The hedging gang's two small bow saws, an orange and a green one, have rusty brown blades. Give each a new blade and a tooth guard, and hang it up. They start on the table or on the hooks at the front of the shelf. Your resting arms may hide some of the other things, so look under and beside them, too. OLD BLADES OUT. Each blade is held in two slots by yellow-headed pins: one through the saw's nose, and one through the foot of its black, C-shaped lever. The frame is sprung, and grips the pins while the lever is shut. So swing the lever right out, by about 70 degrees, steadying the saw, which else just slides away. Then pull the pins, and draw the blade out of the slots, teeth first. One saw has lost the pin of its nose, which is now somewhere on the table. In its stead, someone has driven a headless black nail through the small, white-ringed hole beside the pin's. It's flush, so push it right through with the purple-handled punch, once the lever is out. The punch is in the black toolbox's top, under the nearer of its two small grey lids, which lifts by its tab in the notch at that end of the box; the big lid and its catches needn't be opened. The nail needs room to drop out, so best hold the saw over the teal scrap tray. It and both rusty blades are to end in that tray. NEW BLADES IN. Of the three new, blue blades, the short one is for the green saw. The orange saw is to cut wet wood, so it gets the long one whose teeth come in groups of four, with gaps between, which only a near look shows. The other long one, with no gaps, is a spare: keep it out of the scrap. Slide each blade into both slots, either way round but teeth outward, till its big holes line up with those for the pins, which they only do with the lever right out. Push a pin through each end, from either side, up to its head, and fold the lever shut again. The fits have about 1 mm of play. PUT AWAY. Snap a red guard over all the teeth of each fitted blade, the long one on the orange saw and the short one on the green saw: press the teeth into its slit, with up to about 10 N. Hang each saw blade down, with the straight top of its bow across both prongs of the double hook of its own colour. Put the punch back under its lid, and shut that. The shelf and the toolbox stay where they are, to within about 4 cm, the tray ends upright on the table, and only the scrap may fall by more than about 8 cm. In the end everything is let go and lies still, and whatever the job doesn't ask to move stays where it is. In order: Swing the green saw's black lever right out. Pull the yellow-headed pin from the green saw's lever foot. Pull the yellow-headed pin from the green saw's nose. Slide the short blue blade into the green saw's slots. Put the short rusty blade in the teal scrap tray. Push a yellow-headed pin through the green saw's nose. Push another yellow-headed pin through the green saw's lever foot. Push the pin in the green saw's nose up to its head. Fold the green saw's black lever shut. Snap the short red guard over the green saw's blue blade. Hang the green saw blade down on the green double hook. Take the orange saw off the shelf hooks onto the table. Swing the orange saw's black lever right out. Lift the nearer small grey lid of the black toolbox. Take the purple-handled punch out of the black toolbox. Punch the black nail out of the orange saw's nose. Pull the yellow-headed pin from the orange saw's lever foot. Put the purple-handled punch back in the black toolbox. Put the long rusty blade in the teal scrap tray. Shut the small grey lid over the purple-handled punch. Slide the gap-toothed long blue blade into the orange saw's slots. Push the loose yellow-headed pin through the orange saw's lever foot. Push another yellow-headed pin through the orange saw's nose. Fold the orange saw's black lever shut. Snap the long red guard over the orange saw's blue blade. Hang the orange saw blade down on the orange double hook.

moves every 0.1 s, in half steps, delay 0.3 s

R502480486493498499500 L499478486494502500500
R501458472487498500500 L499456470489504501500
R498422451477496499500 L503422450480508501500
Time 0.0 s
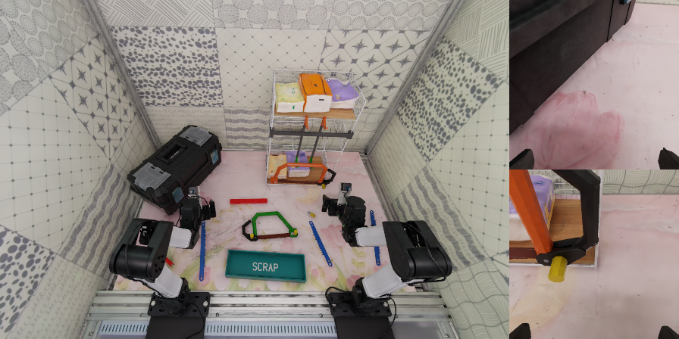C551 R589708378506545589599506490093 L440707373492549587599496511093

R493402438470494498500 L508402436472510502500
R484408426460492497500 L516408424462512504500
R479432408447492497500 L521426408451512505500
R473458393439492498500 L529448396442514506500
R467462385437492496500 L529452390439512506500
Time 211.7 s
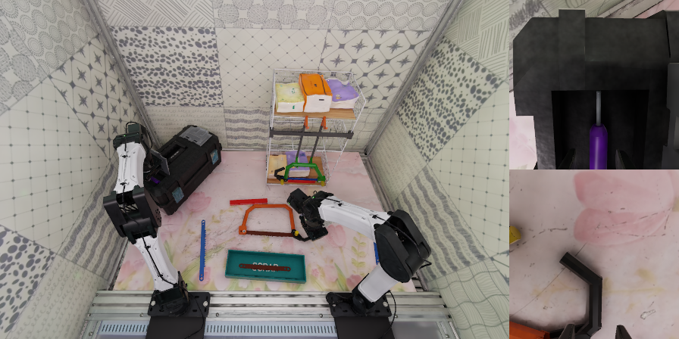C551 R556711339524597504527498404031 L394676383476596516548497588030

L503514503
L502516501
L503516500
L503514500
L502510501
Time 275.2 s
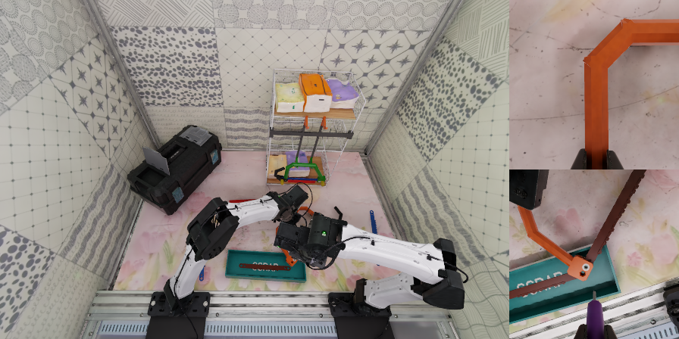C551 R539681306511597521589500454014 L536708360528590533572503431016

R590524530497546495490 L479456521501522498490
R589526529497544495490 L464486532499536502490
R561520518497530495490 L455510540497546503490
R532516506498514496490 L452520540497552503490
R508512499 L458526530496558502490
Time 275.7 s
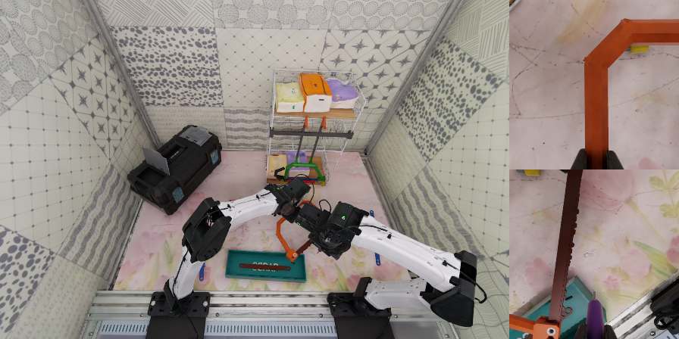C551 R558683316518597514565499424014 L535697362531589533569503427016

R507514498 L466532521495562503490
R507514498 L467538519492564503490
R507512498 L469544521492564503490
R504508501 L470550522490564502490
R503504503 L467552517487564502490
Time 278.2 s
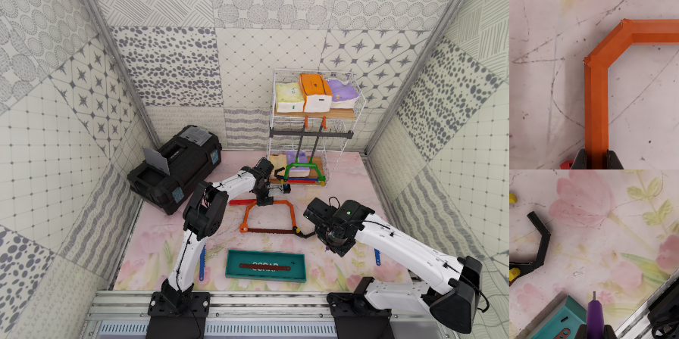C551 R563685318522597511556497418014 L520713383543590510507508401016

L498512490492500501490
L498504493
L497502495
hold
hold
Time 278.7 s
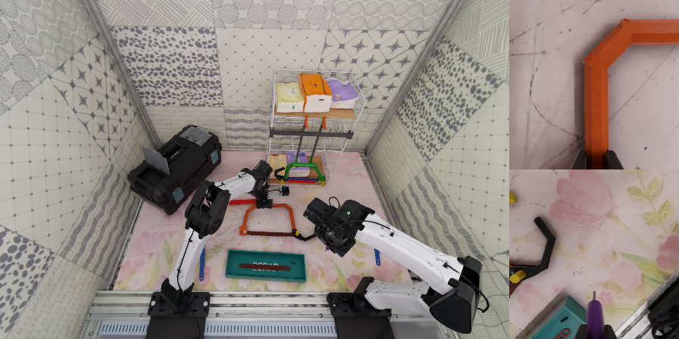C551 R563685318522597511556497418014 L519717381544590504507501400016

hold
hold
hold
L502498504503500500524
L502498504503500500524
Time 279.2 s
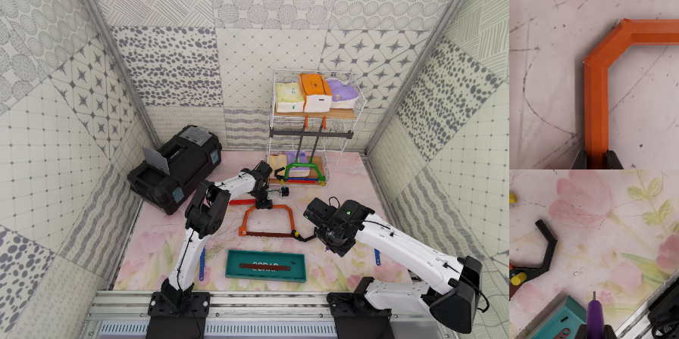C551 R563685318522597511556497418014 L519718380543590503507500400016

L500498503502500501519
hold
hold
hold
hold
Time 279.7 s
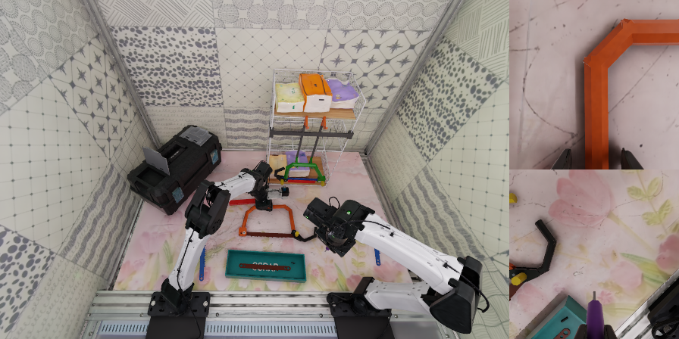C551 R563685318522597511556497418014 L519718380543590503507500400038

hold
L496486502
L493468499
L491442495
L489422491
L508418470503500487500
L526416448507498474500
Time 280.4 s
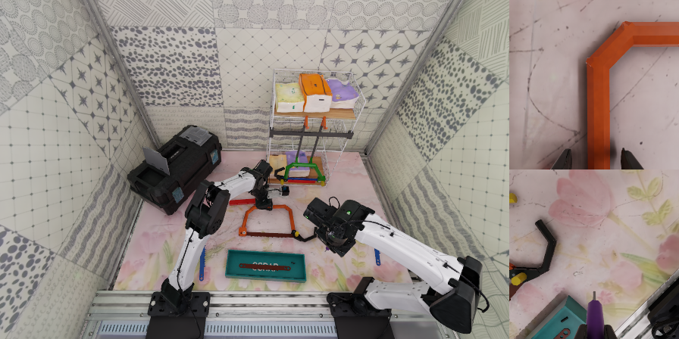C551 R563685318522597511556497418014 L519716380543590503507500400038

L533432444506498471500
L550446435506498463500
L562458437507496458500
L558462439505494460500
L565452443508494454500
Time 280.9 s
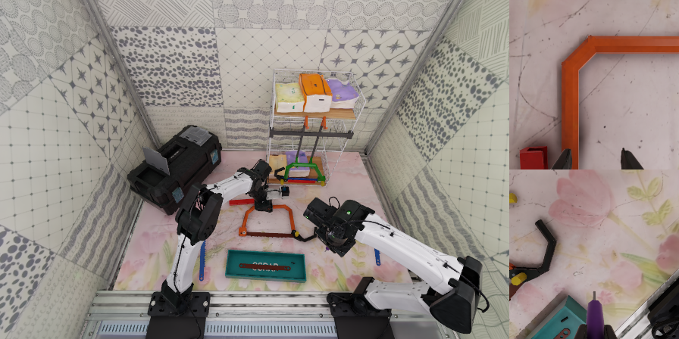C551 R563685318522597511556497418014 L518708374545589503507499400038

L571442448510494451500
L566442448510494451500
L566442451509494453500
L561442457509494453500
L555444463508494457500
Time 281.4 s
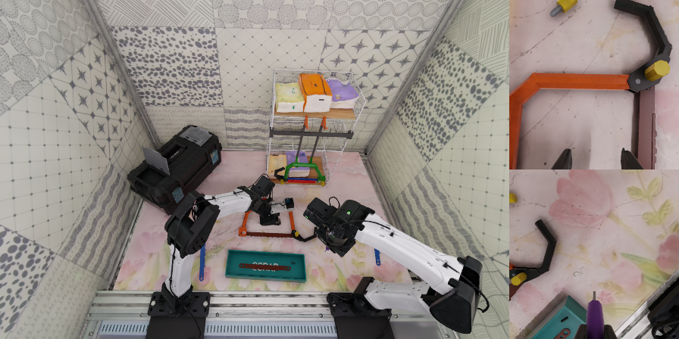C551 R563685318522597511556497418014 L526708358561579504509498400038

L547444469508494460500
L540444481509496465500
L533456489508496472500
L528464495507498477500
L525474495507498480500
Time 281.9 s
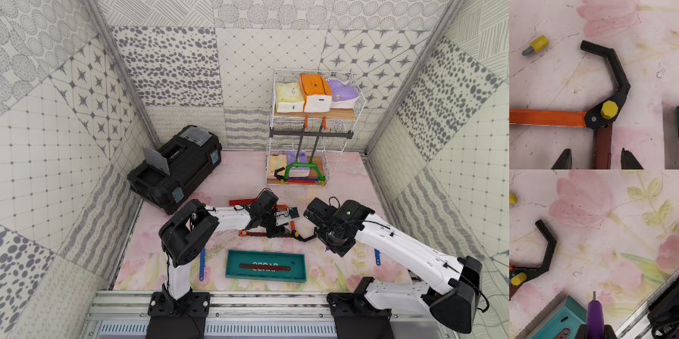C551 R563685318522597511556497418014 L534707347573568507512498401038

L519484493506500484500
L518492492505500485500
L516498493503500487500
L515504492502500489500
L509506492502500491500
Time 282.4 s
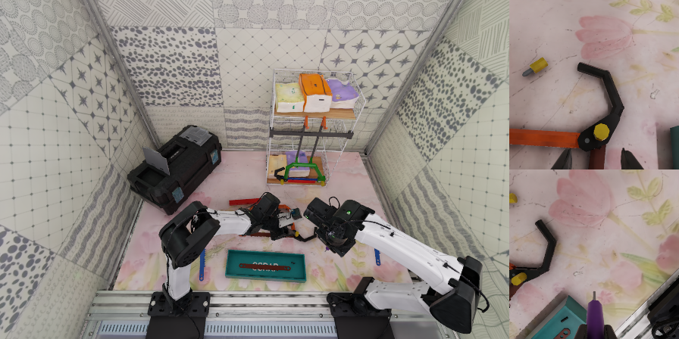C551 R563685318522597511556497418014 L538704346579561510513499401038

L505502494501500493500
L504498495502500494500
L504496498502500494500
L503498497
L503498497
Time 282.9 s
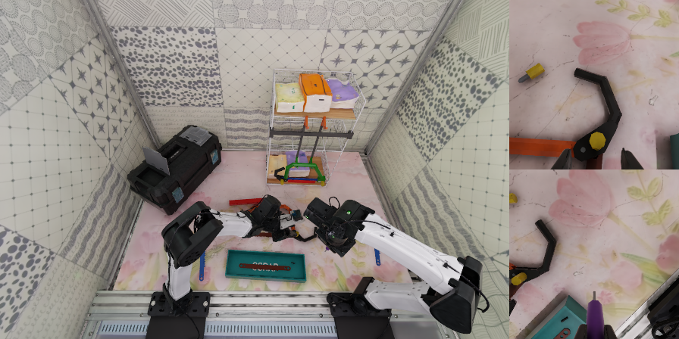C551 R563685318522597511556497418014 L539705345580559510513499401038

L503498497
L501498496
hold
hold
hold
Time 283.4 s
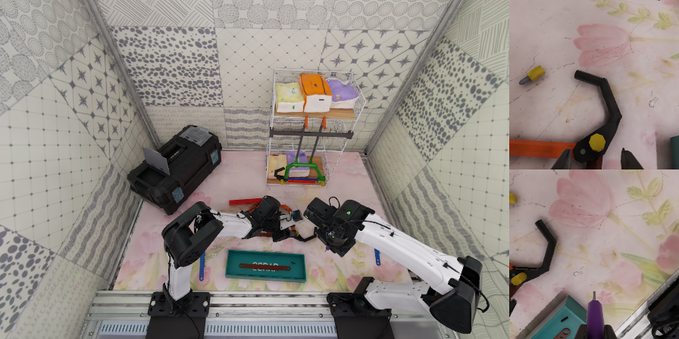C551 R563685318522597511556497418014 L539705345581557511513500401038

hold
L506510500
L510522501
L516532500
L516536500
L513522503
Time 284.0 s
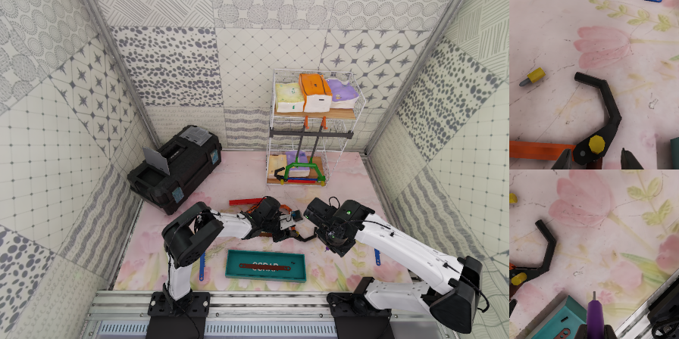C551 R563685318522597511556497418014 L540705345582556511513500401038

L512512508
L512508510
L511510509
L512512508
L513510509
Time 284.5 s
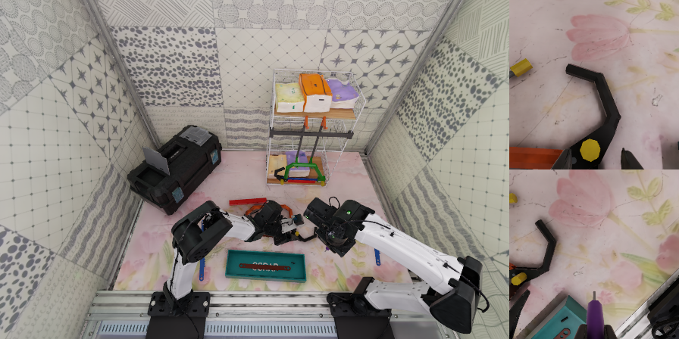C551 R563685318522597511556497418014 L542712344581557510512499401038

L513510509
L512506510
L511498512
L508496512
L508496512
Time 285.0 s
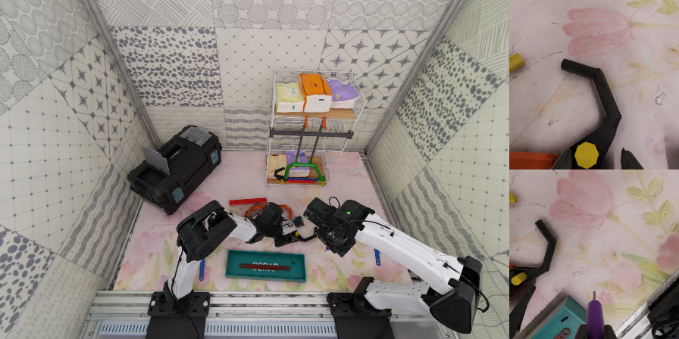C551 R563685318522597511556497418014 L543715344582557509512499401038

L508496512
L506496511
L503496508
L502500504
hold
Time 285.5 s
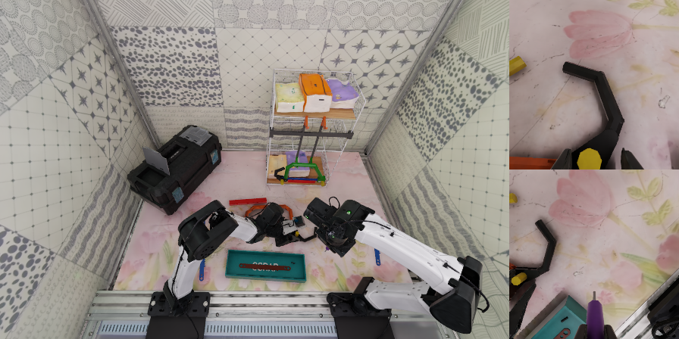C551 R563685318522597511556497418014 L543715344582557510512499401038

hold
hold
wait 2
L500500500498500499462
L498500499498500499462
L498500499498500499484
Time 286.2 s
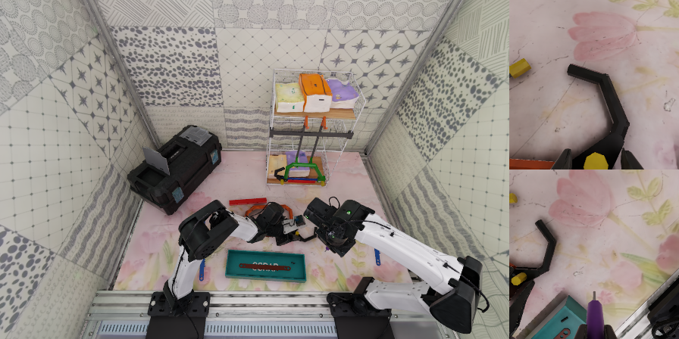C551 R563685318522597511556497418014 L544715345582557511513500401038

L498500499500500500488
L498500499500500500488
L498500499500500500488
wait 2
L500494500
L498488499
L498478499
L498468499
L498458499
L500450500
L500434503
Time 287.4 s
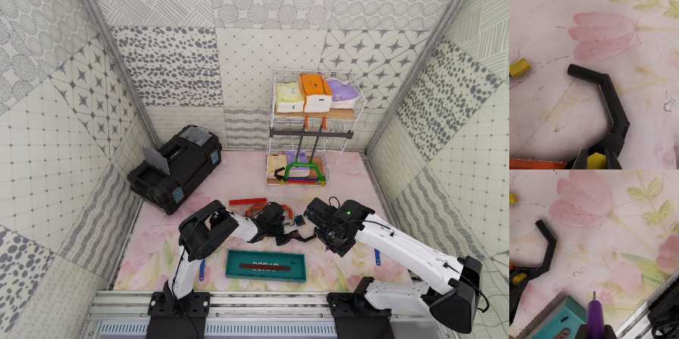C551 R563685318522597511556497418014 L544715345582557511513500401014

L502424504
L482426508502500507490
L464436514500500518490
L436462519500502534490
L413488525499502547490
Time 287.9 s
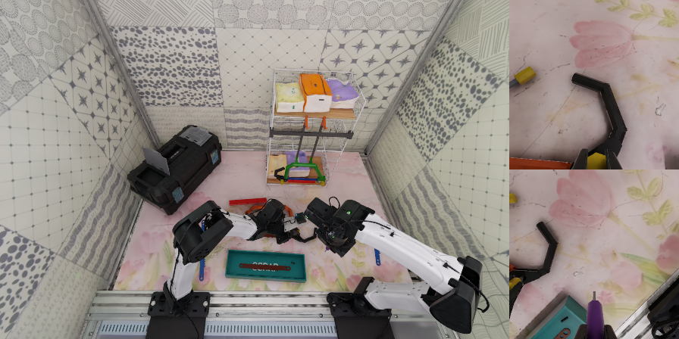C551 R563685318522597511556497418014 L544709345581557510513499401014

L393508524499504557490
L385518517498506564490
L382516512498508564490
L380514510498508564490
L376516509496508566490
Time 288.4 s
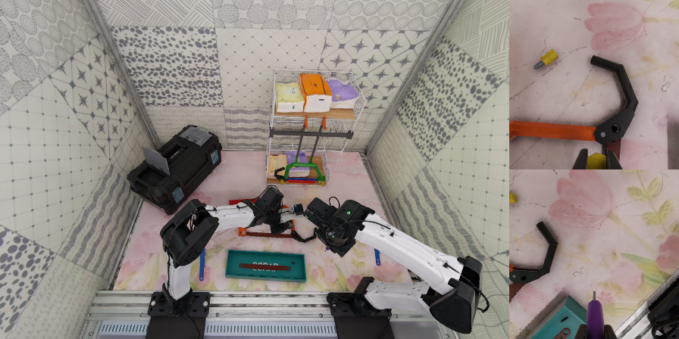C551 R563685318522597511556497418014 L535703350569572510513501401014

L374520508495508567490
L374524508492508567490
L371532505490508570490
L367532504490508570490
L365526503490508570490
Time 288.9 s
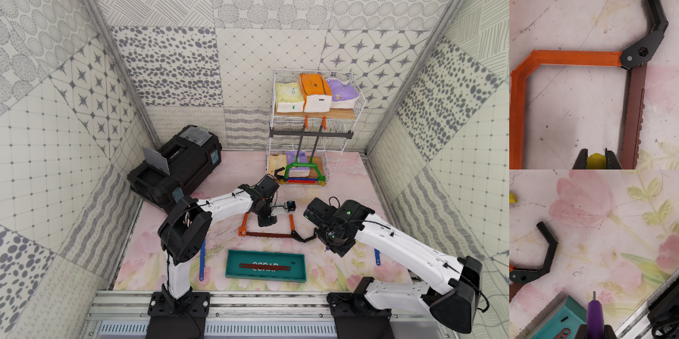C551 R563685318522597511556497418014 L519703356542590510510506401014

L367518504490508570490
L369514506490508570490
L369512506488508569490
L368510503488508569490
L395502497488508553490
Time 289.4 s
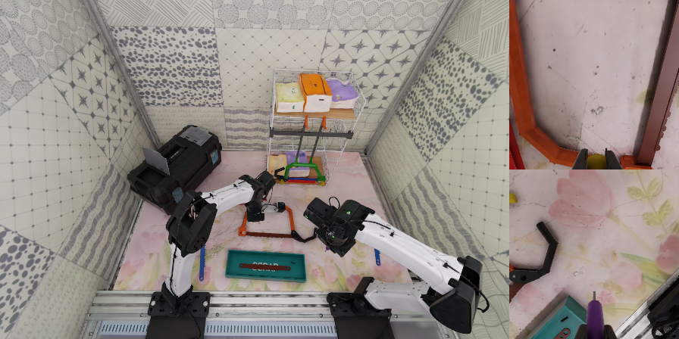C551 R563685318522597511556497418014 L504707361511599508506508400014

L405502494490508549490
L416502494489508543490
L422502496490506542490
L436510492490504533490
L449512488489504525490
